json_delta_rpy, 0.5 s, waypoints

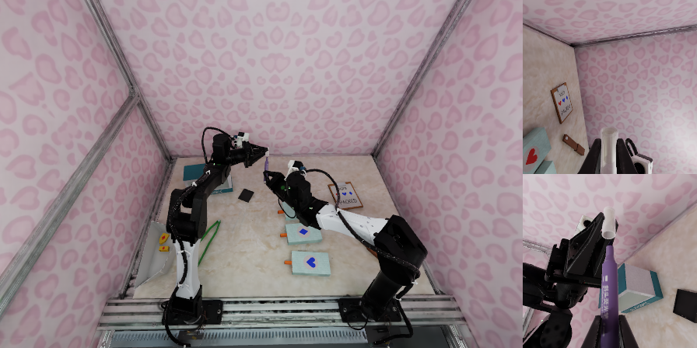R 416 40 249, 82 54 -18, 8 -42 -90, 14. L 529 48 263, 29 -95 -6, -11 -10 99, 14. Camera -112 66 893, 64 0 -77, -1 -100 0

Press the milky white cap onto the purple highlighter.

{"right": {"position": {"x": -0.1, "y": 0.0, "z": -2.2}, "rotation": {"roll": -0.4, "pitch": 0.4, "yaw": -0.5}, "grip": 0.00}, "left": {"position": {"x": -7.3, "y": 1.2, "z": -3.4}, "rotation": {"roll": 0.1, "pitch": 0.5, "yaw": 0.2}, "grip": 0.00}}
